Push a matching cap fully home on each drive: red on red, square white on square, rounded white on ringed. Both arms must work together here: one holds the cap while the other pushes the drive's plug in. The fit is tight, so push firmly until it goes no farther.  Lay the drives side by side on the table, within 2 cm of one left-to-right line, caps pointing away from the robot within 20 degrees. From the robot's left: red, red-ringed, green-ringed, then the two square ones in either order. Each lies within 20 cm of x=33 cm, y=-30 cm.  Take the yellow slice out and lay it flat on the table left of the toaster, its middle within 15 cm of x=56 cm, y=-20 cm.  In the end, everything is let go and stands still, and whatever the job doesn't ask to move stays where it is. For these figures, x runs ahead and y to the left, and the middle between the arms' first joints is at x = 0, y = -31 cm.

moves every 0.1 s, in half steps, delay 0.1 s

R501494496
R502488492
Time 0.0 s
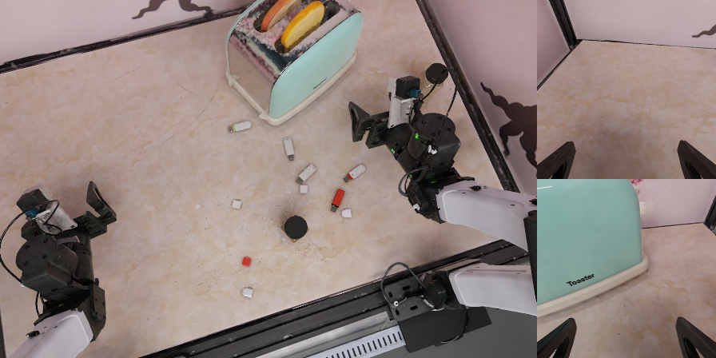C577 R551664332466535587594511532092 L402667280461540583591501542092

R505472485
R507456477
R500450481492508504460
R490454486481514507460
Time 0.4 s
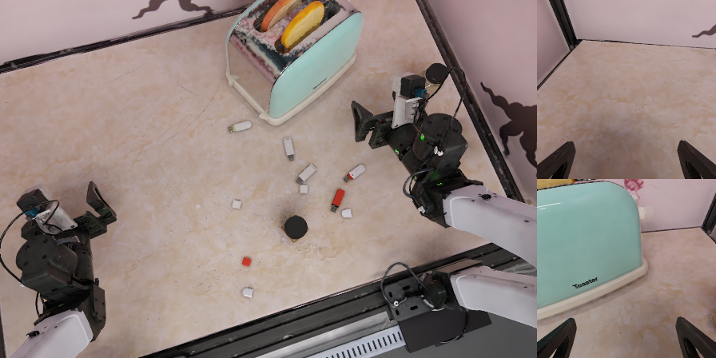C577 R552659330466534588594511532084 L402667280461540583591501542092

R471450493467526511466
R462436501460536515488
R461428498456548513493
R471434491453558508500
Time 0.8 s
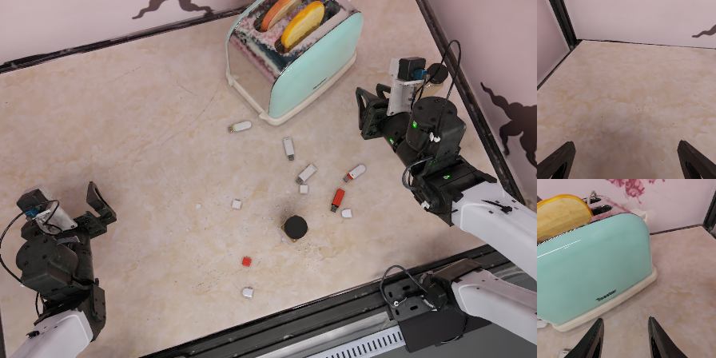C577 R544647330470541586595520524042 L402667280461540583591501542092

R476448490455564503500
R479466493457568497500
R476484503464570493500
R474486509474568490500
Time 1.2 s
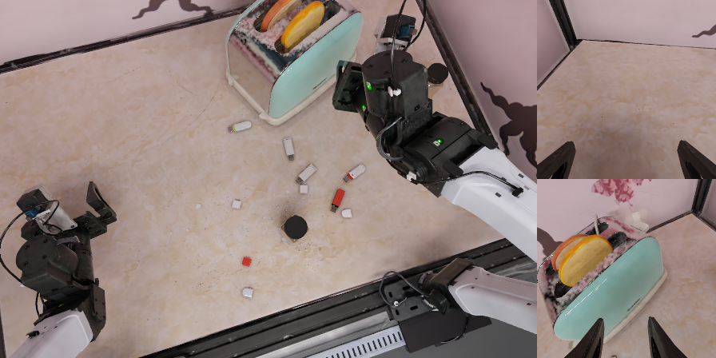C577 R532632332487554583596528497041 L402667280461540583591501542092

R468486515488564486500
R465482518497560484500
R459484523507556483500
R456486526514550483500
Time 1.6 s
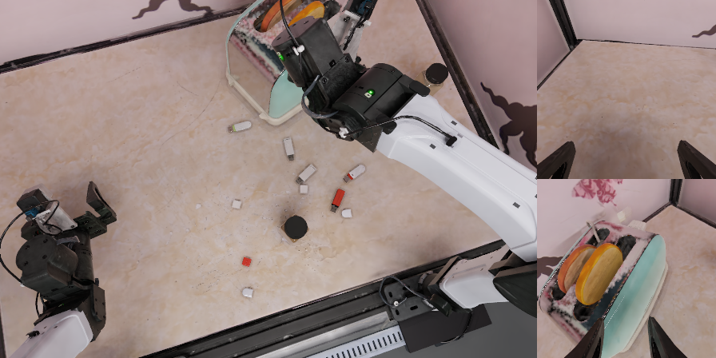C577 R519629337509559580592525471041 L402667280461540583591501542092

R459496525519544481500
R459504525521540481500
R471510518521532481500
R479512512520528483500
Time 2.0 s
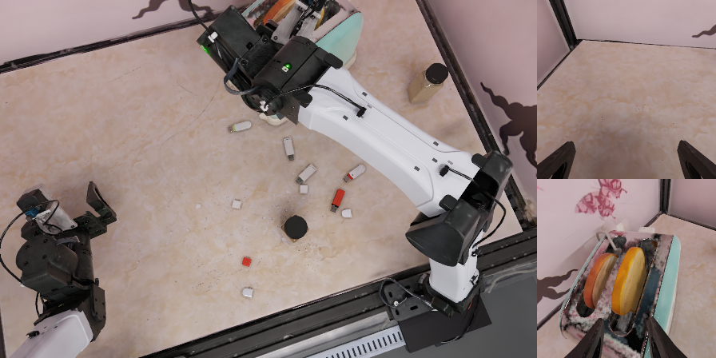C577 R506630343526553581586525456041 L402667280461540583591501542092

R499508502516520482500
R504498501513516485500
R512494495509512486500
R511490497507508490500
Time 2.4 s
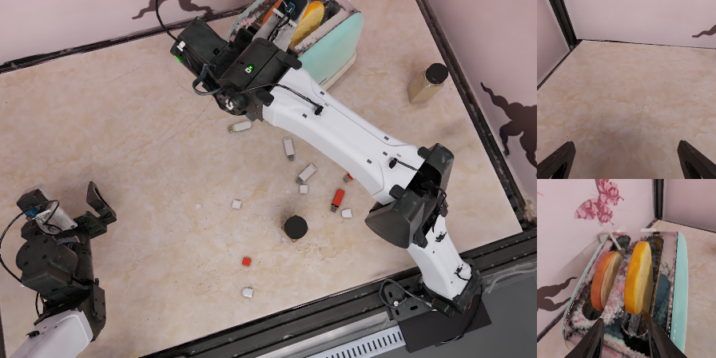C577 R502632344534547582584525451041 L402667280461540583591501542092

R514496496506506489500
R512498495504504489500
R512500495503504490500
R510500495503504490500
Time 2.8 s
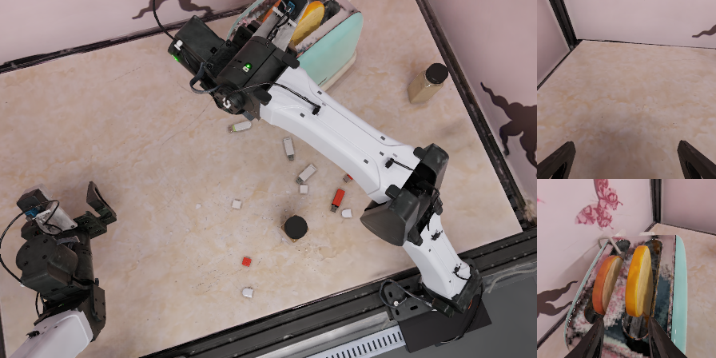C577 R503631344536545582583525450041 L402667280461540583591501542092

R509502497501502490500
R505502497500502492500
R503504499
R502504501
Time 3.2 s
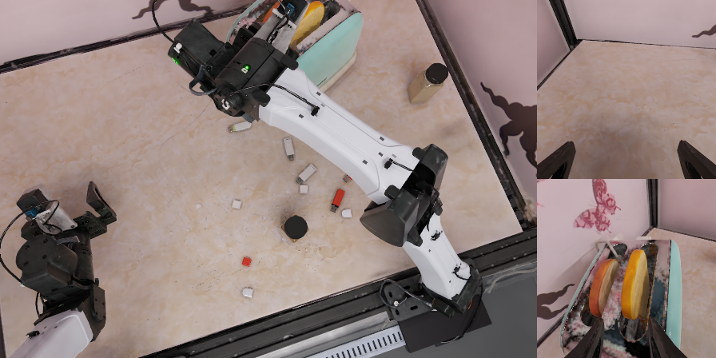C577 R504631344538543582583523449041 L402667280461540583591501542092

hold
R497498501
R497496501
R497496501
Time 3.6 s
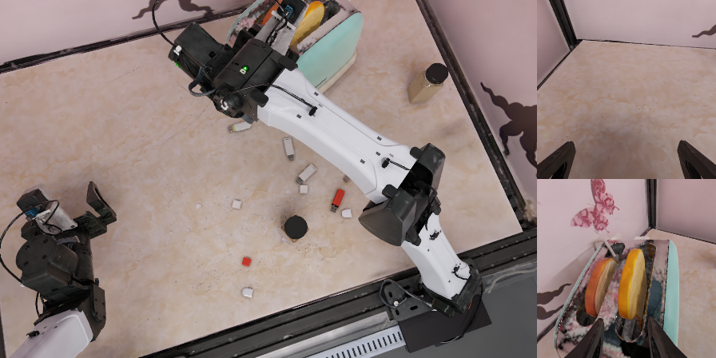C577 R504632344539542582583521449041 L402667280461540583591501542092

hold
hold
hold
hold
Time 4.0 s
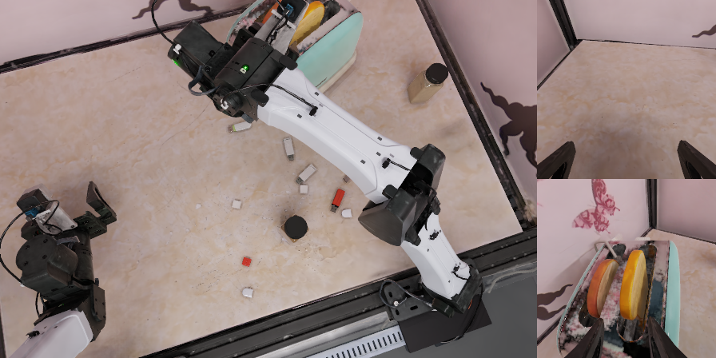C577 R504631344539542582583522449041 L402667280461540583591501542092

R499504502498500499500
R501504504496500499500
R504508508493500496500
R510512509488498492500
R514518515486498491500
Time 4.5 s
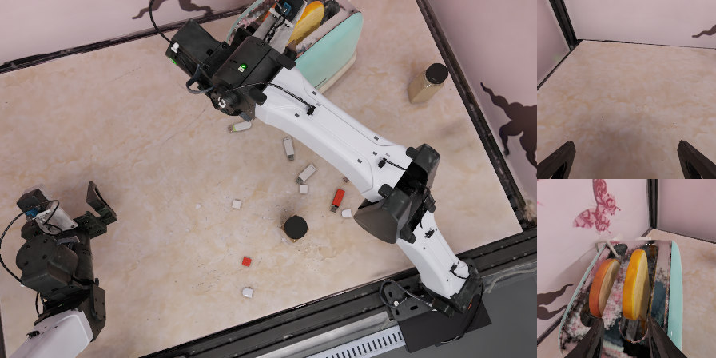C577 R503631344539542582583522449041 L402667280461540583591501542092

R519522519484498491500
R525528529483498493500
R527532536485498493500
R523530534489498496500
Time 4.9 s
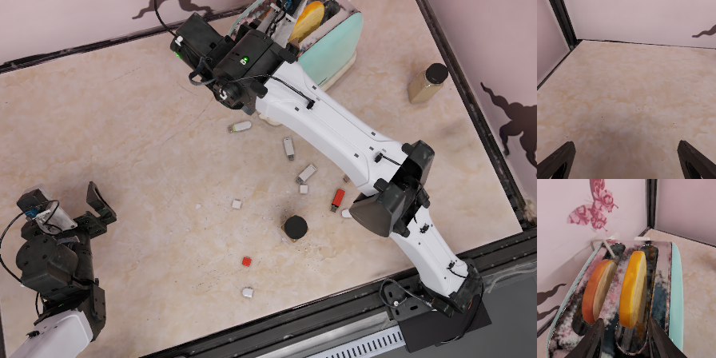C577 R505633347541544580584516448041 L402667280461540583591501542092

R516532530492496500500
R508526521494496500500
R503512516495496503500
R501504511495496509500
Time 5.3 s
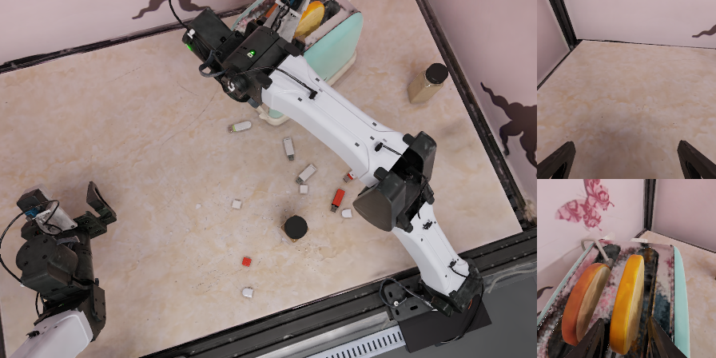C577 R508637351544544579584511447041 L402667280461540583591501542092

R501504509495496509500
R502504507495496509495
R505504504494496506495
R506502502494498506494
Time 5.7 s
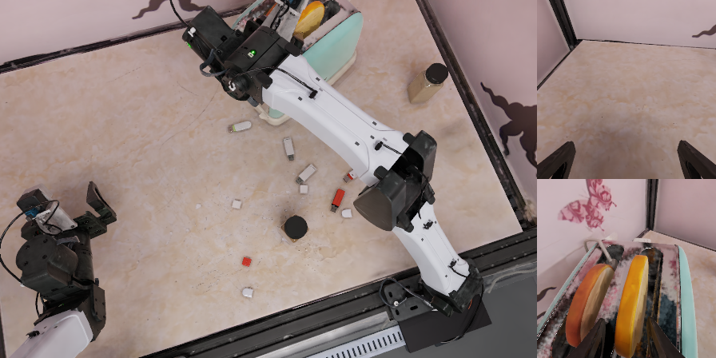C577 R508637352543543579584512448038 L402667280461540583591501542092

R506502502494498506494
R506502502494498506494
R504500501494498505494
R503500499497498503494
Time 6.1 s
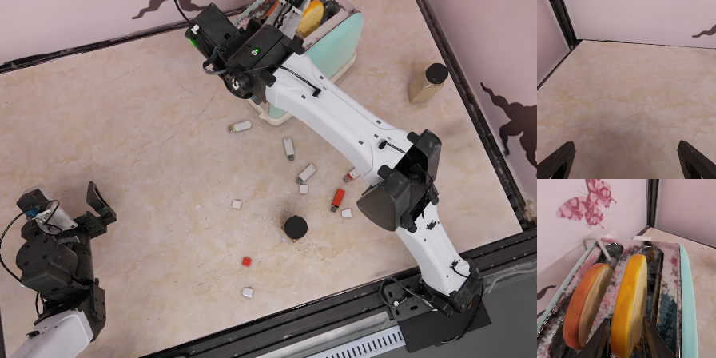C577 R508638352541546579584513448030 L402667280461540583591501542092

R503498499498500499494
R501498498500500500494
R500498500501500498494
R500498500501500498494
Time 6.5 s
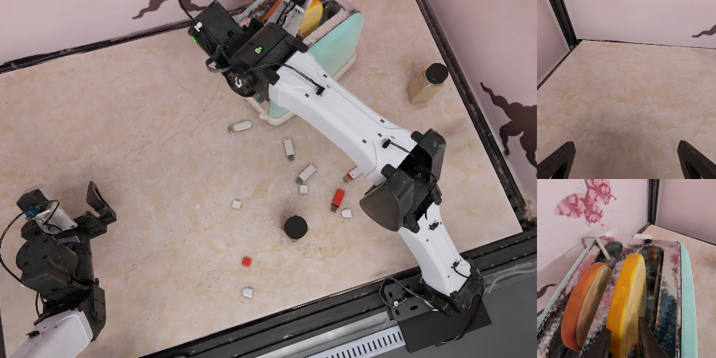C577 R509638352540548578585514448022 L402667280461540583591501542092

R501498498501500498494
R498498499501500498494
R498498499500500500494
R497498501502500501495
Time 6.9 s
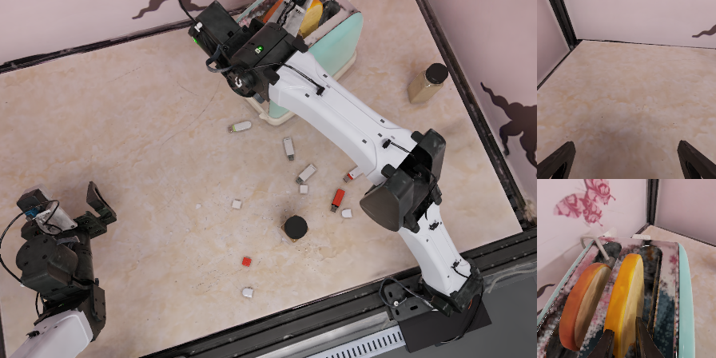C577 R509638352541548578585512448018 L402667280461540583591501542092

R495498503504500501507
R494498505
R494498505
R494498505
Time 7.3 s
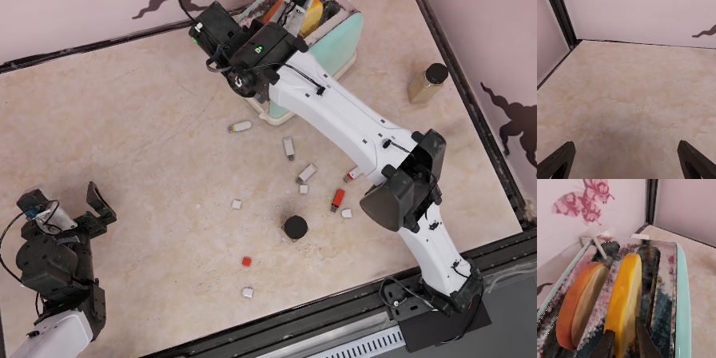C577 R509638352541548578585511448017 L402667280461540583591501542092

R494498505
R494498505
R494496505
R494498505
R496498505
R496498505
R496498505
R496498505
R497498503
R497498503
R497498503
R497498503
R497498503
R497498503
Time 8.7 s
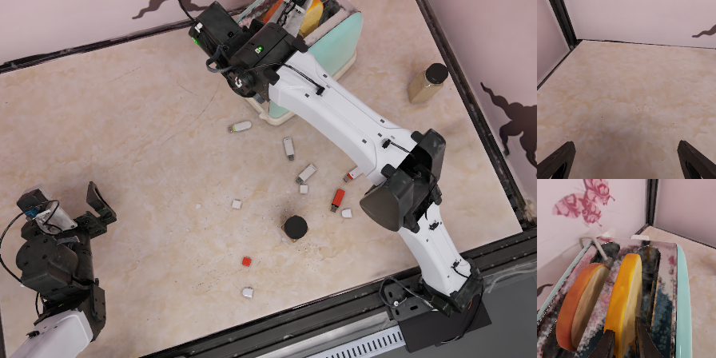C577 R509638352541547578585512448017 L402667280461540583591501542092

hold
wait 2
R497498501
R497494501
R497488501
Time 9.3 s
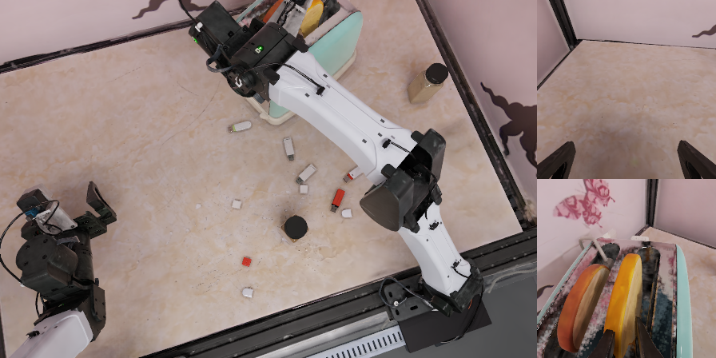C577 R509638352541547578585512448017 L402667280461540583591501542092

R498482499
R501468496
R502456494499496504500
R505444491501494504500
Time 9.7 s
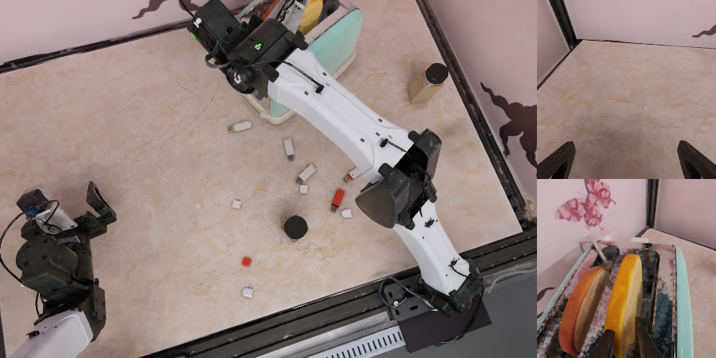C577 R509636353542546578584512448018 L402667280461540583591501542092

R506438489501492504500
R507426485502490507500
R510410482503488509500
R514400477505486512500
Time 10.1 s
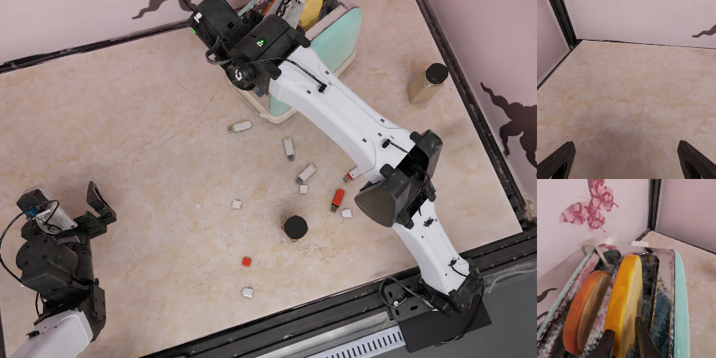C577 R509634354541546579586511450018 L402667280461540583591501542092

R517402474505486512500
R516416469505488512500
R519430466501490509500
R522444465498492506500
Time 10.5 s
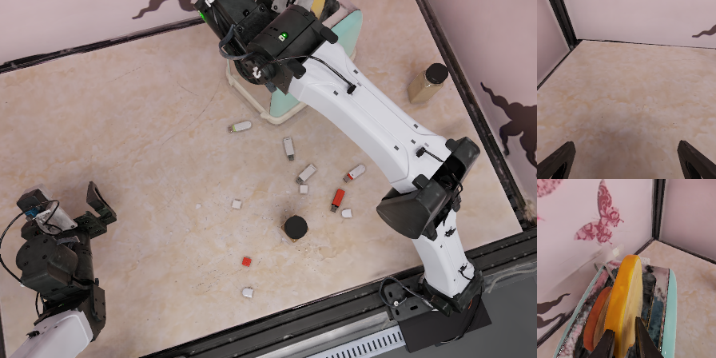C577 R511622352535543583587517454018 L402667280461540583591501542092

R525450462495494503500
R522454463491494501500
R522458465490494499500
R519462466489494496500
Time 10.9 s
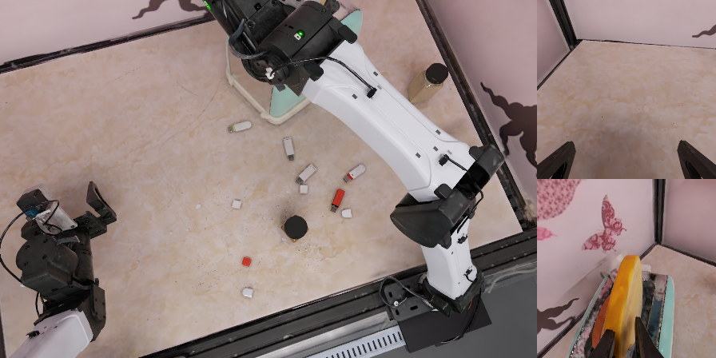C577 R512615351533542585587522455018 L402667280461540583591501542092

R519466466487496494500
R518476468485496493500
R518500468481496488500
R518534470473496479507
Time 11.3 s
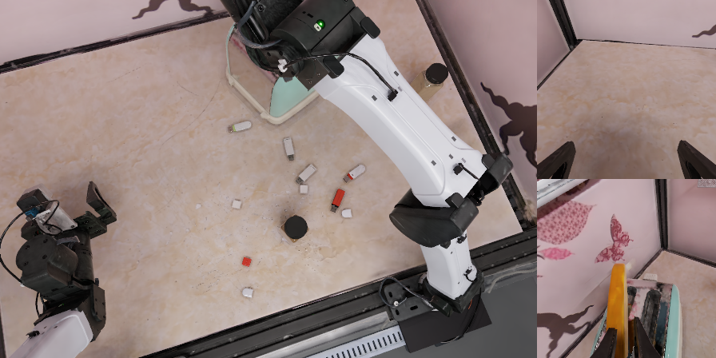C577 R513604350530538588585532458015 L402667280461540583591501542092

R517550472472496476500
R517550472472496476500
R518542470475496480507
R520538471475496480500
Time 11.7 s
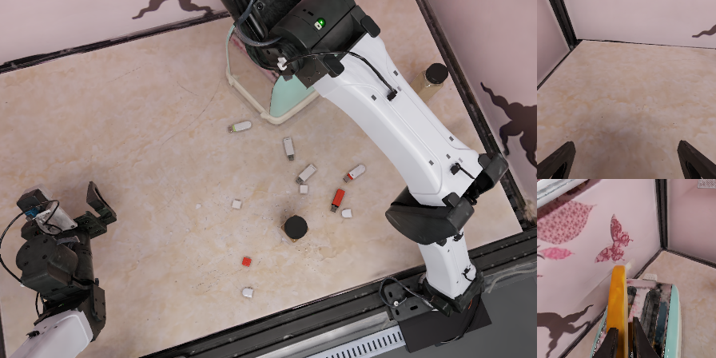C577 R513605350530539587585530457013 L402667280461540583591501542092

R519536472477496480500
R520524475480498483500
R522516477485498487500
R521512479485498487500
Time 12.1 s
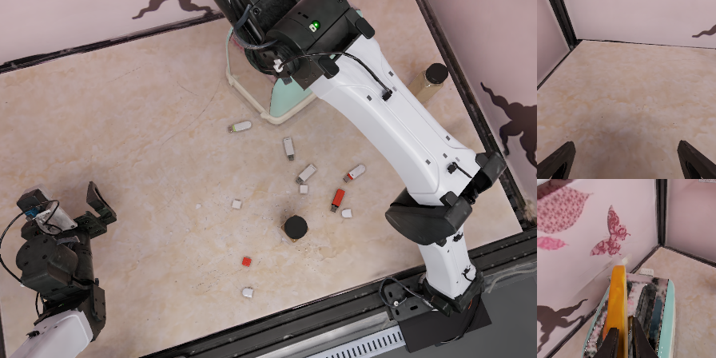C577 R512608349530542586586526457012 L402667280461540583591501542092

R519512481485498487500
R515512486487498488500
R509508492492498491500
R504506499
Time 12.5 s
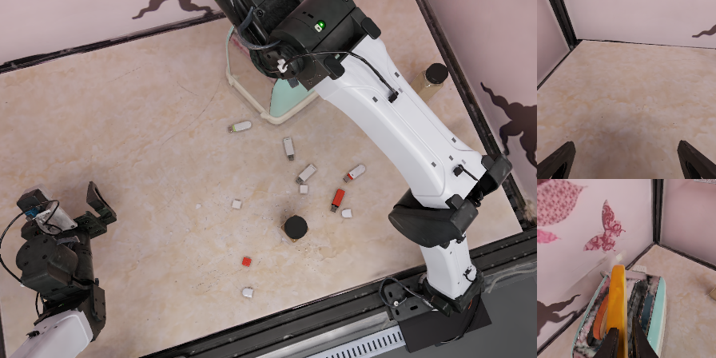C577 R515609347531546583588520456012 L402667280461540583591501542092

hold
hold
R501498503
R502496501
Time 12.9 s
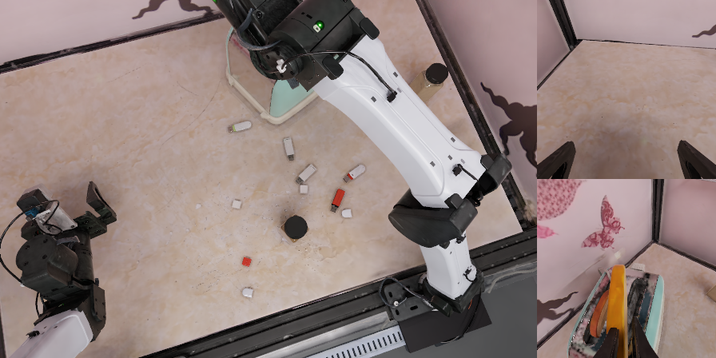C577 R514610347531546583588519457012 L402667280461540583591501542092

R504496501
R504494499
R504494499
R505494497
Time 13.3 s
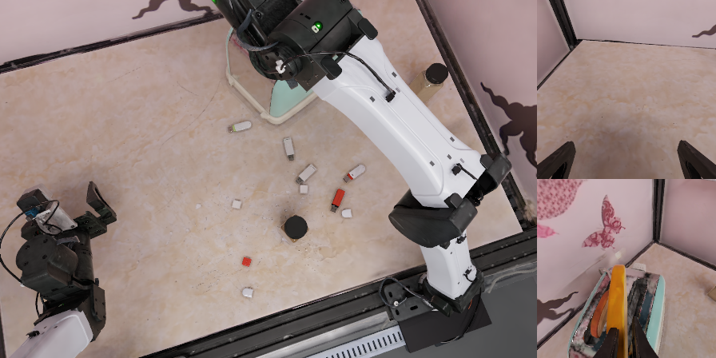C577 R514610347531546583588519457012 L402667280461540583591501542092

R504494499
R506492494
R510490488
R519488474
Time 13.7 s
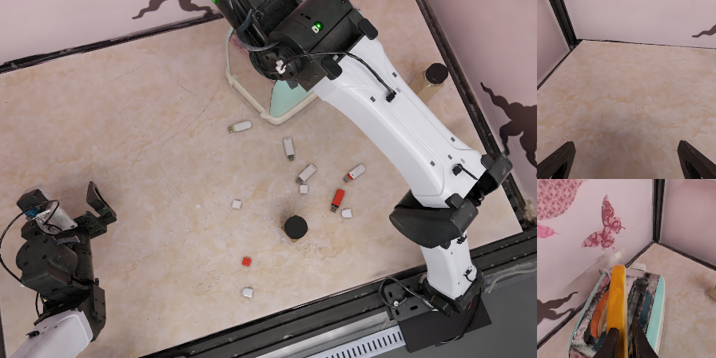C577 R514610347531546583588519457012 L402667280461540583591501542092

R525486462
R520478450499494496500
R512472443497484491500
R488458446495468484500
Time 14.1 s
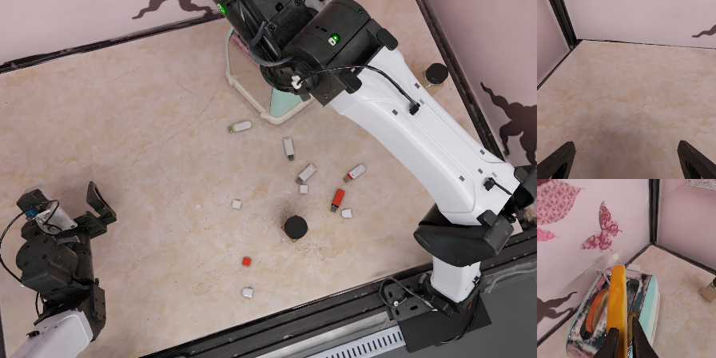C577 R518607341530545584589517458012 L402667280461540583591501542092

R464438455495454482500
R437416461499438477500
R422408463500428473500
R407418469503418465500
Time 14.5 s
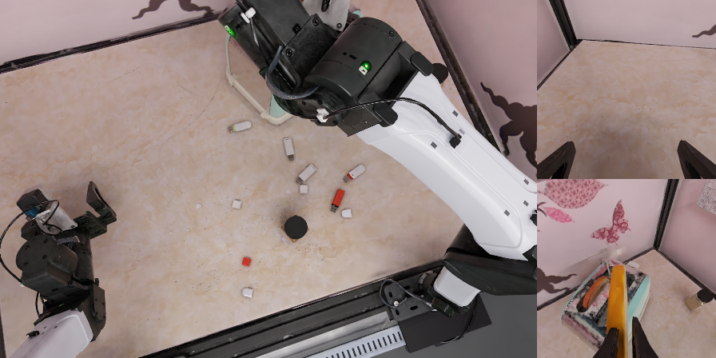C577 R515599332519545587598501478012 L402667280461540583591501542092

R398428472504414459500
R393456479505412451500
R385478485506410447500
R380502489507408445500
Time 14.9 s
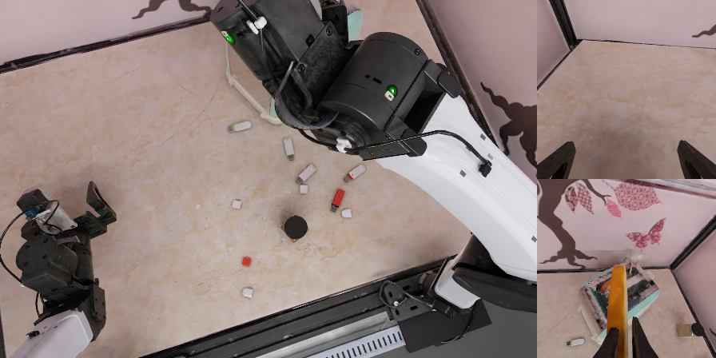C577 R504593327496546589595475517012 L402667280461540583591501542092

R375520492507408445500
R367544496511410445500
R358562499514410448500
R348586505517412451500
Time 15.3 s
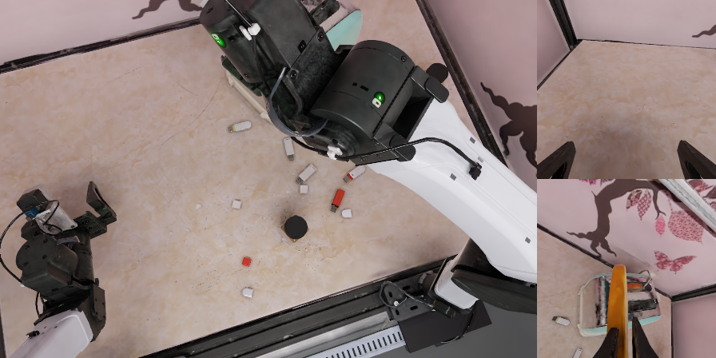C577 R492595325476550583568447551012 L402667280461540583591501542092

R342596509520414456500
R342598509526418464500
R344594510530420472500
R348598509531424480500
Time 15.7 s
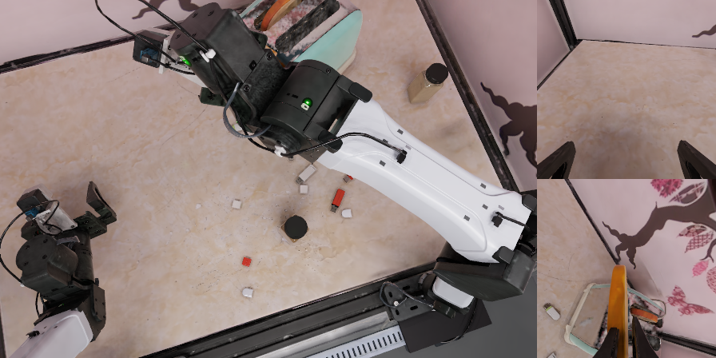C577 R476613326461556574525430566012 L402667280461540583591501542092

R352598510534428485500
R364606507537434490500
R369608505539436496500
R382612496540438498500
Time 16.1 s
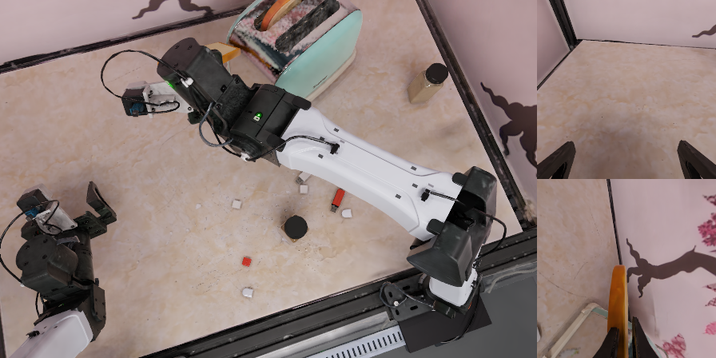C577 R461633327449556566491421560012 L402667280461540583591501542092

R389610494542440501500
R404608487541442502500
R411604483542446507500
R428590482534456511500
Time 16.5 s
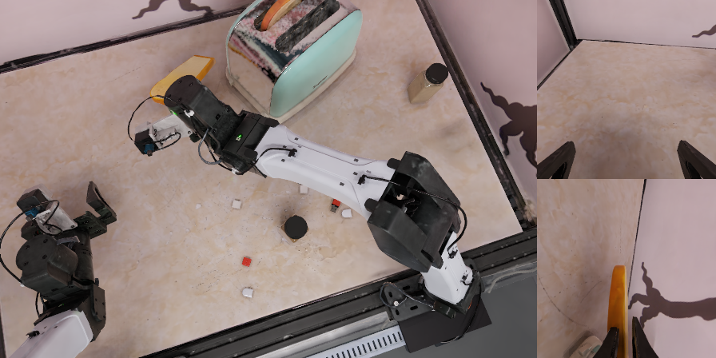C577 R451656327439553559468415543012 L402667280461540583591501542092

R440576485527466515500
R451544489517476518500
R459520491512482521500
R465508491507486519500
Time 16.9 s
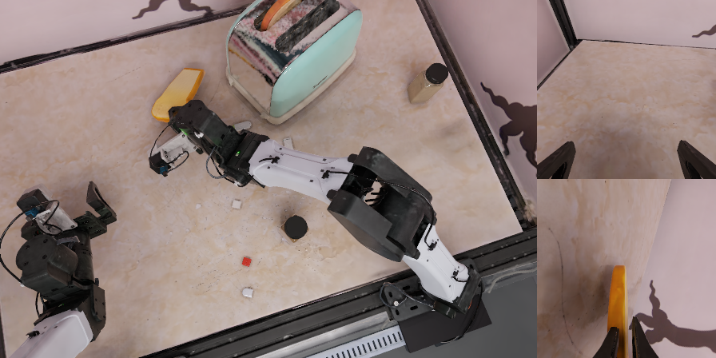C577 R448671325433549556461413529012 L402667280461540583591501542092

R469510492503490518500
R474524490492490504524
R479538487482492492524
R479534487483492493515
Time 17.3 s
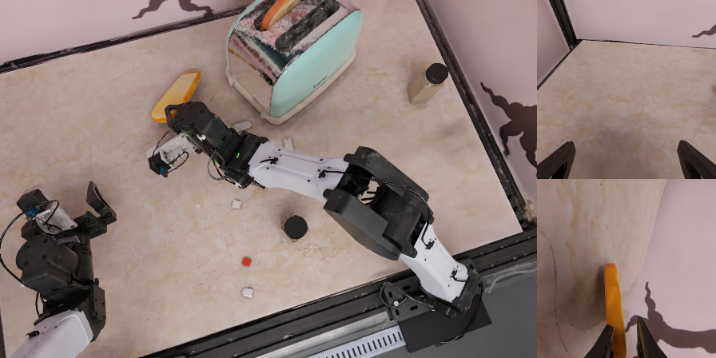C577 R447672326432547556461412527028 L402667280461540583591501542092

R476522488486492498500
R478520489491492503500
R478518491492492506500
R475512492493492508500
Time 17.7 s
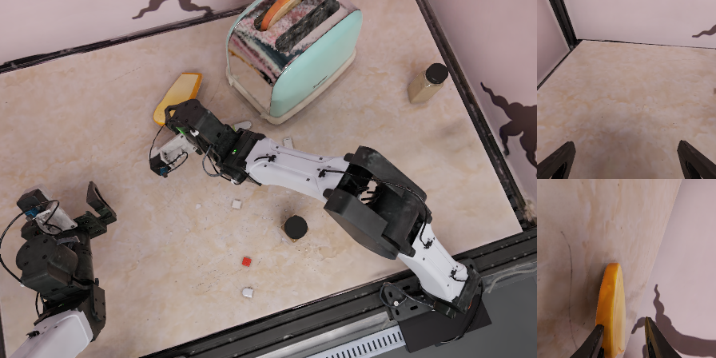C577 R447674325435553554456415530036 L402667280461540583591501542092

R473510492493492510500
R477508493495494509500
R485502495495498509500
R488494498500500508500
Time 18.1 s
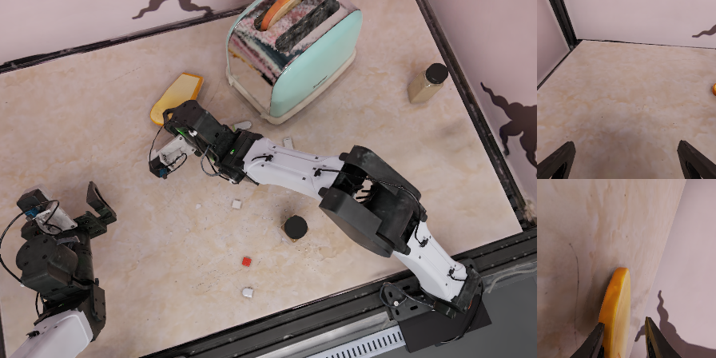C577 R445676324433554551456416531036 L402667280461540583591501542092

R489486501502500507500
R491486501
R497492501
R502500501
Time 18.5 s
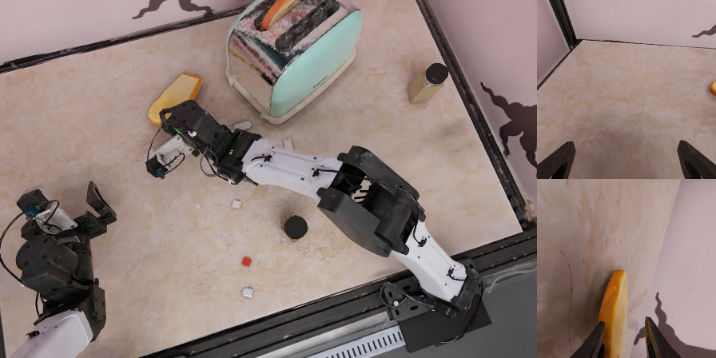C577 R444675324431552550458415531036 L402667280461540583591501542092

R504504501
R504504501
R504506501
R504506501
R504504501
R504504501
R504504501
R504504501
R504504501
R507510498492500487525
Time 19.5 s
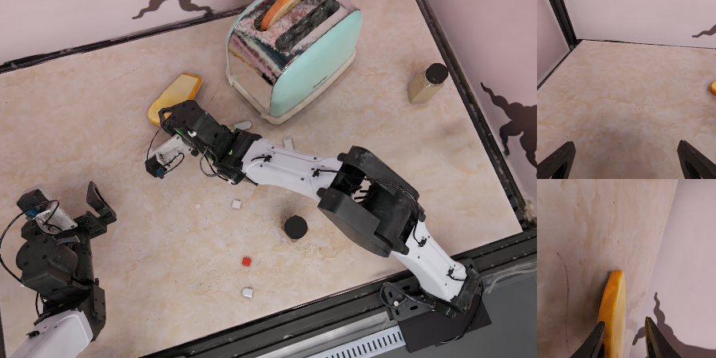C577 R443675324431551550459414531036 L402667280461540583591501542092

R512514495482500476525
R518512489477500468519
R524510482473500464507
R538518472472500464500
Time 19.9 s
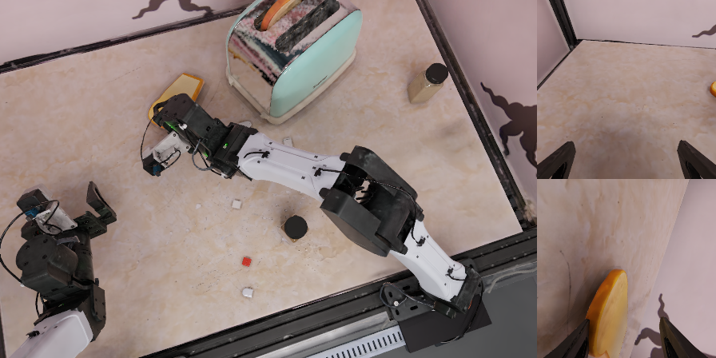C577 R443674324435559548452419535064 L402667280461540583591501542092

R549524465470500463500
R557518457472500468500
R559496453477500474500
R547470462484500484500
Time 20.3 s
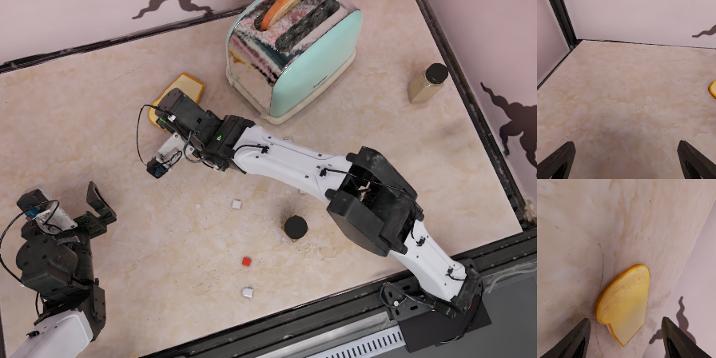C577 R449677321446574541440433544066 L402667280461540583591501542092

R537444470491500495500
R530414472
R532400470
R530408470
